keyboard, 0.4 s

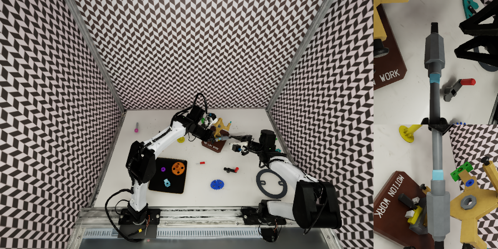R 241 718 460, -71 38 59, 11 -78 62, 37. L 127 692 458, 72 69 3, 51 -50 -70, 9. Camera 881, -1 78 63, 100 2 0

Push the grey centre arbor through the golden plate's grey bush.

R> a11 f6 w9 L> x9
